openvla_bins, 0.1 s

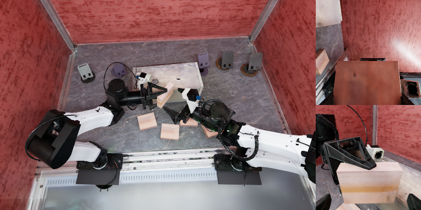R 63 -21 702, -80 -50 33, 59 -72 36, 95. L 23 -39 722, 99 -10 6, 1 -46 -89, 73. Camera 845, -1 -46 -89

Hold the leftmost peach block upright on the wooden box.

127 129 128 128 127 128 254 128 128 127 130 128 129 83
